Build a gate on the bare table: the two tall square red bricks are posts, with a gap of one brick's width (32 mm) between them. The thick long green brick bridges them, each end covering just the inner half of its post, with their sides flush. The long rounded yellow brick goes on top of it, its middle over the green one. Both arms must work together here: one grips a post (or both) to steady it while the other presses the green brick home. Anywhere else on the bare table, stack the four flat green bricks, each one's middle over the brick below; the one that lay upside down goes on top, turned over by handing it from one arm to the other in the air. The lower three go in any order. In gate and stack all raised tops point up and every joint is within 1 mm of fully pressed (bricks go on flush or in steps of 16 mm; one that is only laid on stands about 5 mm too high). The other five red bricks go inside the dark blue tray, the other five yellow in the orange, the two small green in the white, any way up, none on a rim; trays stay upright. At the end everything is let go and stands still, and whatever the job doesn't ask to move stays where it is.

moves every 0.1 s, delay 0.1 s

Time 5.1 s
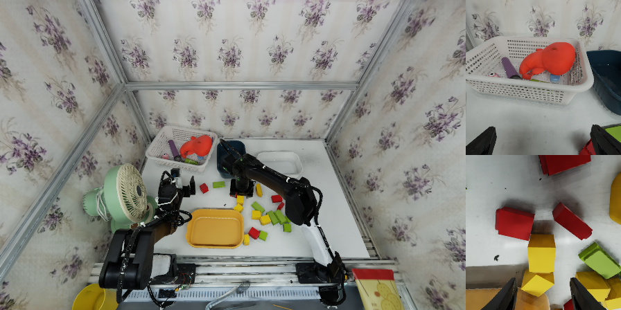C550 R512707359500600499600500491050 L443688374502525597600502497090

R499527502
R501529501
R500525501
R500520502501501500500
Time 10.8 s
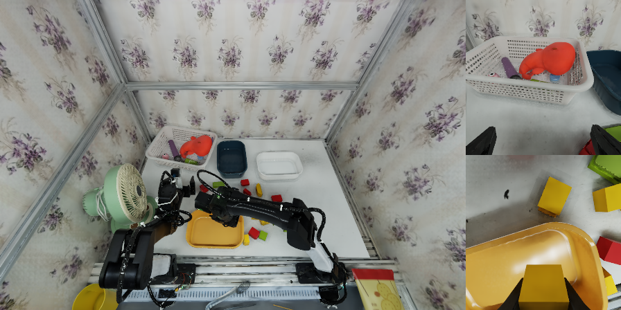C550 R498701328511597520594496466031 L443688374502525597600502497090

R499492493504502503490
R500493494504502502490
R501492496503501502490
R501490499503501502490
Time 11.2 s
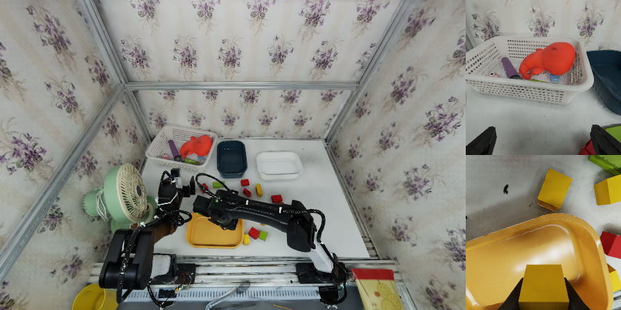C550 R497702326511597521593497465031 L443688374502525597600502497090

R502490501503501502490
R502490500503500502490
R502490500502500502490
R502490500
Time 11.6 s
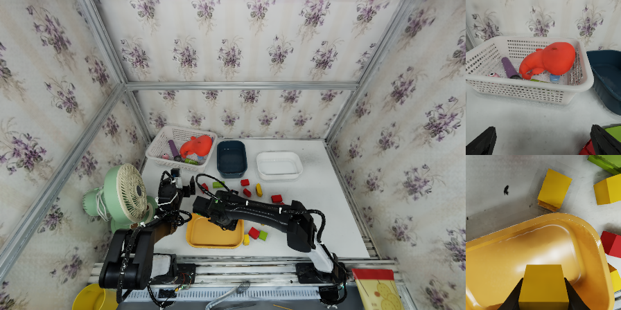C550 R497702327511597522593498464031 L443688374502525597600502497090

R501491500
R501495499
hold
R501502499
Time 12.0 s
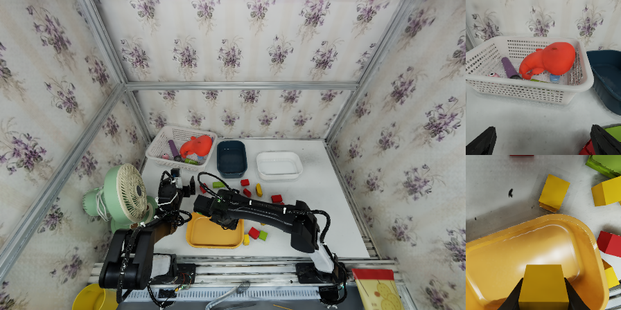C550 R497699327509597524593500464031 L443688374502525597600502497090

hold
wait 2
R500515500
R500528500
R499525500
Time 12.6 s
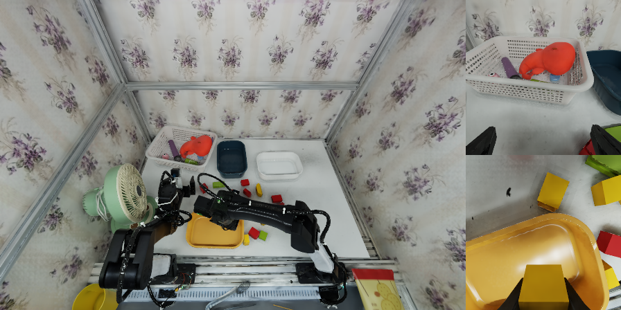C550 R499703326511597523593498464031 L443688374502525597600502497090

R495524502
R491522503501500503490
R494525502
R494524502
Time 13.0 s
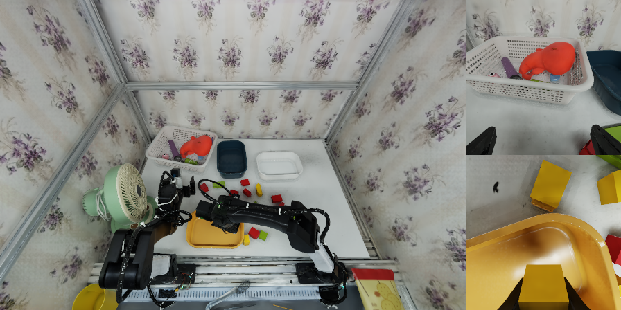C550 R499709326510597523593499464031 L443688374502525597600502497090

R494523502
R495518502
R496519501
R498520501
